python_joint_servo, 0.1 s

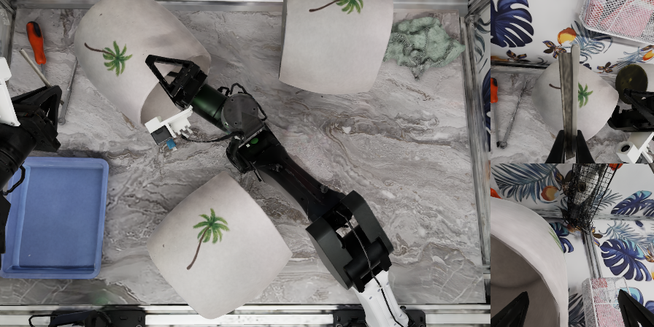R joints 39 136 97 49 -20 -92, 493 152 226, 53 84 16, -16 -8 98, 88. L joints 8 77 74 -25 24 -6, 413 298 311, 86 -27 -44, -16 -95 28, 11. Camera 199 5 902, 17 -2 -98, 0 -100 2
right.servo_j([0.675, 2.381, 1.698, 0.855, -0.341, -1.614])
right.gripper.move(0.088)
left.servo_j([0.146, 1.340, 1.285, -0.442, 0.416, -0.107])
left.gripper.move(0.011)

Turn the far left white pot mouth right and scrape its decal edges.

right.servo_j([0.678, 2.409, 1.737, 0.818, -0.338, -1.618])
right.gripper.move(0.048)
left.gripper.move(0.000)
